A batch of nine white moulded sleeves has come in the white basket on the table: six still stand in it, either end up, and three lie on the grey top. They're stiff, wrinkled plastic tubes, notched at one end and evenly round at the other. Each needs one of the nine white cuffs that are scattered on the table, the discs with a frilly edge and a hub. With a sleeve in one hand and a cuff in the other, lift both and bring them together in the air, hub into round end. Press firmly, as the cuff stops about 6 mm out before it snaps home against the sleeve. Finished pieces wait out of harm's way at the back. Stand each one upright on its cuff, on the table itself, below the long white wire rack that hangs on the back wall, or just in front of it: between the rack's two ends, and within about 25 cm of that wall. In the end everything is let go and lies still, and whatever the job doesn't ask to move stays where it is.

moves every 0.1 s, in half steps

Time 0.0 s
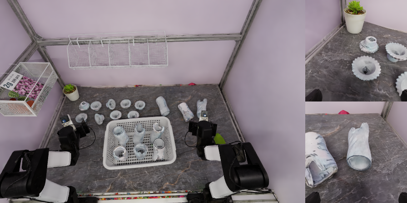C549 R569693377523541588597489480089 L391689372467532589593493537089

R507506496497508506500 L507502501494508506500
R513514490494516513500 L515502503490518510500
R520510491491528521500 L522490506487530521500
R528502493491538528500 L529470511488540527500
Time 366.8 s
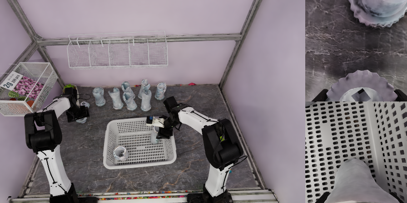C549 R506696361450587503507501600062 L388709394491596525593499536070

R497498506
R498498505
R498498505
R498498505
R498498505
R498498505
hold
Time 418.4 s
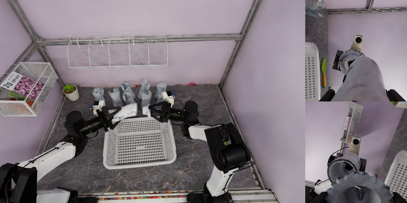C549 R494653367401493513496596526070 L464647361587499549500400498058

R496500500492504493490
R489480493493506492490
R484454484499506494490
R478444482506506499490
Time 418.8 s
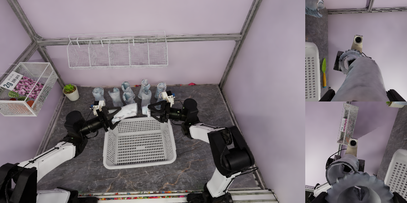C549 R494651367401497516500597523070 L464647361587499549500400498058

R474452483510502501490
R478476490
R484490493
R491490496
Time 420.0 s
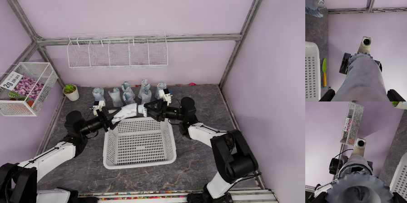C549 R490646365401496516500597526070 L464648361587499549500400499058

R502496499
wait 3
R496502500
R493502499
R488502500
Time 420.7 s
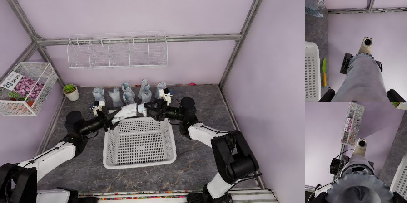C549 R490646365401496516500596526070 L464648361587499549500400499058

R487504501
R485504502
R486506503
R481508504
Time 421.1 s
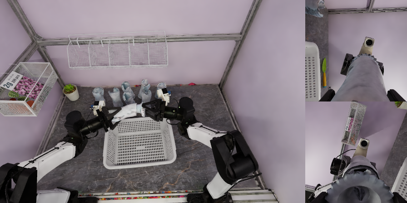C549 R488645364401495516500596527070 L464648361587499549500400499058

R480510505
R472512504496498500490
R470514503497496499490
R464512502497490499490
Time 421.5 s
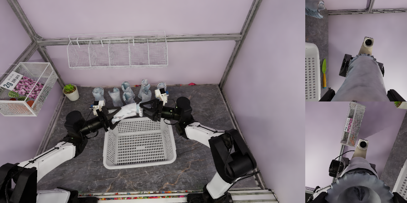C549 R485645365402495517500596526070 L464648361587499550500400498058

R466508501497488499490
R468508500499486498490
R469508497500486500490 L502500496
R468508495500486500490 L507500492
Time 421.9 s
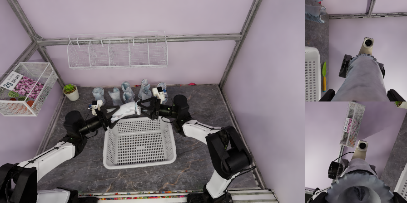C549 R482645367401496515500597526070 L462648363585499553500400498058

R467508494500486500490 L508500491498506501490
R466508492500484500490 L511500487498508501490
R469508490500486500490 L513500486498508501490
R472508486500488500490 L514500485498510501490
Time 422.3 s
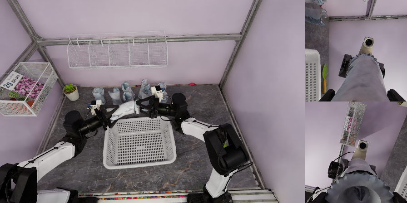C549 R481645368401496513499596526070 L461648363584499554500400498058

R475508484500488500490 L514500485498510501490
R475508484498490501490 L516502484498510501490
R475508484498490501490 L516502484498510501490
R475508484498490501490 L514500485498510501490
R475508484498490501490 L514500485498510501490
R475506484500490500490 L514500485500510500490
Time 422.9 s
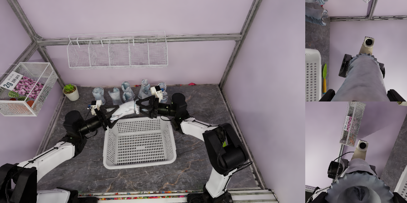C549 R481646368401496512499597526070 L461648363584500554500400499058

R477504483500490500490 L516498484500510500490
R477504483500490500490 L516496484500510500490
R477504483500490500490 L515498482500512500490
R477504483500490500490 L516498484500512500490
R477504483500492500490 L516498484500512500490
R478504485500492500490 L516498484500512500490
R477506483500492500490 L516498484500512500490
R477504483500490500490 L516498484500512500490
R477506483500490500490 L516498484500512500490
R480504481500486500490 L516498484500510500490
R484504479500482500490 L519498485500510500490
R483498482502480503490 L522498485500510500490
R485492486504480507490 L522498485500510500490
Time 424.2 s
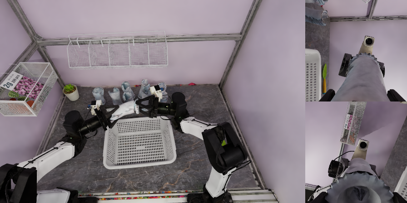C549 R480646369401495510498597526070 L461648364584500555500400499058

R486494487504484511490 L523498484500510500490
R487494489503490514490 L528498484500512500490
R487504489501498511490 L527498482500512500490
R487512489498504505490 L525498483500512500490
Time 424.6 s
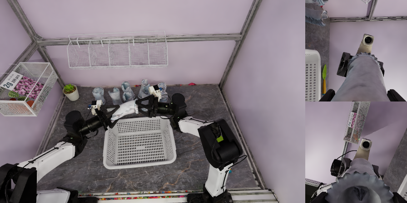C549 R480646369401491507493596526070 L462648364583500555500400499058

R490520487496508498490 L522500483500514500490
R488526484494508490490 L522500483500512500490
R487516482496502489490 L521496484502512499490
R489508481497498490490 L521494484504512500490
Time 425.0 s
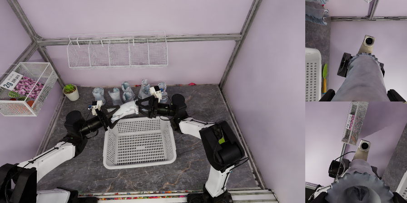C549 R480646369401493510496596527070 L462648363584501555500400501058

R488504479498494492490 L521494484504512500490
R486504480498494492490 L519494485504512500490
R482504485498492497490 L520494486504510500490
R479504487499490503490 L520494486505510502490
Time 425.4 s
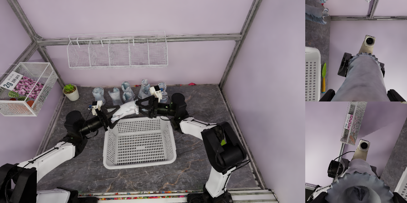C549 R480646368401495510498596526070 L462648363584500554500400501058

R479504487499490503490 L520496486505510502490
R479504487499490503490 L520496486505510502490
R480504486499490503490 L519496485505512502490
R480504486498490501490 L519496485505512502490
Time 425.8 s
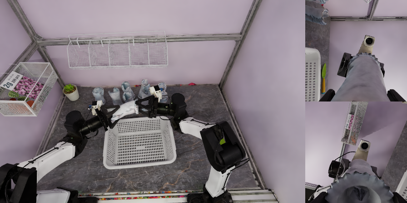C549 R480646369401494510496596526070 L462648363584500555500400501058

R480504486498492501490 L519496485505512502490
R480504486498492501490 L521496484505512502490
R480504486498492501490 L521496484505512502490
R480504486500492500490 L521496484505512502490
R480504486500490500490 L521496484505512502490
R480504486500490500490 L521496484505512502490
R480506486498492501490 L521496484505512502490
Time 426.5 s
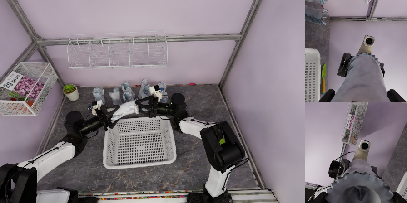C549 R480646369401494509496596526070 L462648364583500555499400501058

R480506486498492501490 L521496484505512502490
R482506485498492501490 L521498484504512502490
R509504479501504502506 L521498484504512502490
R534502474501516502500 L521498484504512502490
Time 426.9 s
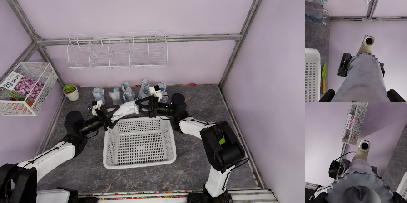C549 R480646368401493510496596526070 L463648363584500554500400501058

R532504468501512502521 L521496484504512502490
R521500472501506502520 L513494490504508500490
R522502485503500501513 L498494504
R536516491501498497500 L481496523504488500490
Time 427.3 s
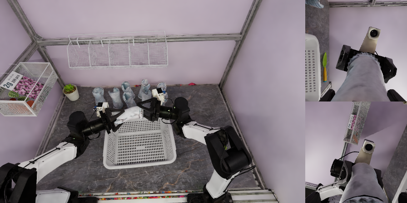C549 R482645364401492512496596527088 L468649358589501545501400501058

R565526493508500493500 L473500529503480505490
R587528495515502489500 L464504534503474510490
R573522495514502492500 L468502532502476508490
R566522490523504487500 L451498535506466515490
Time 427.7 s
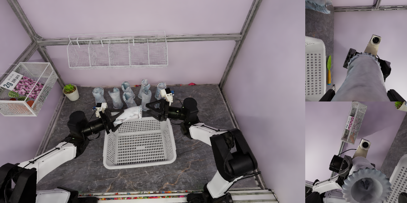C549 R493646365401494515500594534088 L466652360587505548505400502058

R560530489527506482500 L437492535511456524490
R569534488531510478500 L424486536514448529490
R577532493530514476500 L417486536514444533490
R581540498521522477500 L415492537513444534490
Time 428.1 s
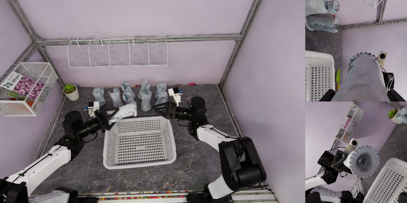C549 R502646365402499520510586550088 L459650362577512563518402497058

R583548497510530476500 L412498536511442535490
R588558496493538479500 L411500534511442535490
R589562498482544480500 L409496531513442534490
R582564502471546485500 L412498527511444535490
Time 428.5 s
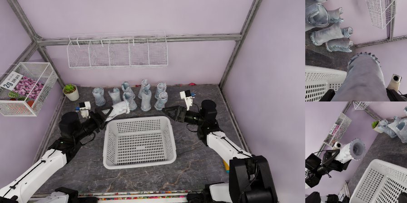C549 R514648364407507537526582550088 L450651365559520578535406497058

R575568503463546487500 L414500523509448536490
R567572501456544488500 L414510523497456539490
R564574500452544488500 L413516524489462541490
R559576499450540489500 L409516526482468542490
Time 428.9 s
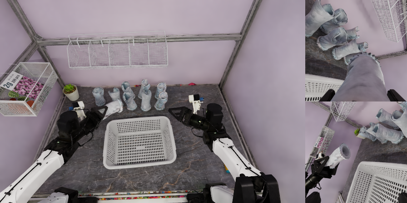C549 R523652364417518553539586532088 L441652367542530586551414505058

R556578498448540490500 L399522529476468543490
R552572498451536491500 L399530532471470546490
R547562498455534493500 L400534531468472546490
R537540500469526497500 L407536530468478546490
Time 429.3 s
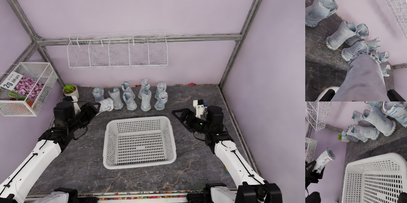C549 R528660364427533560547588509088 L429654373526546585566427519058

R526518501481518499500 L408538529468484546490
R520506503489512501500 L412542531467490547490
R515502503494508501500 L413544533464496546490
R514504501494506501500 L411544534462500547490
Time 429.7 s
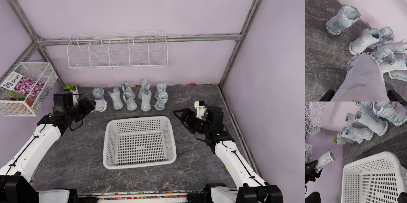C549 R529661364430536562548588504088 L420659380515563576578446530058

R513504499496506500500 L411544534461500545490
R513504499496506500500 L411546534462502547490
R512504500497506502500 L412548536462504547490
R510504501497504502500 L416552538463508544490
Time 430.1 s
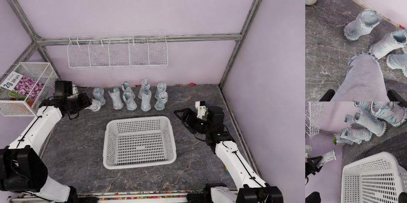C549 R530661364431536563548588502088 L410664389505576565589467532058

R506504499 L415556541465510543490
R503504498 L430548526471508535490
R499504498 L431548525473506534490
R499504498 L430548531472506532490
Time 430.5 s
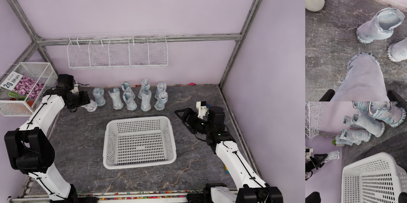C549 R531661364432537563547588501088 L403670396499584555595484526058

L434540533476504530490
L432546538478500526490
L437548535482498524490
L445538529486496520490
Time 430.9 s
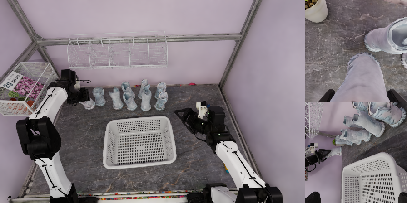C549 R531661364432537563547588500088 L398676406494587550597494522058

L452540525490492515490
L458538519493490511490
L459534521496488509490
L460536518497488506490
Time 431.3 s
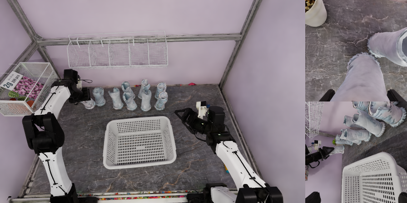C549 R531661364431536563547588501088 L397681410493588548598497521058

L461532517497488506490
L461526517499488507490
L463522516499488507490
L464522514499488507490
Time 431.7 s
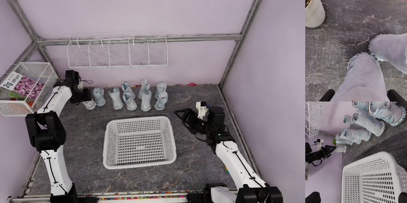C549 R531662364431537563547588500088 L396684412493588547598497521058

L464516509499488507490
L465518508499488507490
L465520506497488506490
L465520506497488506490
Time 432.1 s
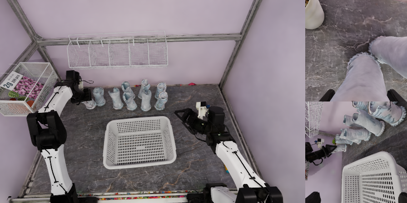C549 R531662364431537563547588500088 L396685414493588547598497521058

L465520504497488506490
L467516498497488506490
L466512496497488506490
L466512496497488506490
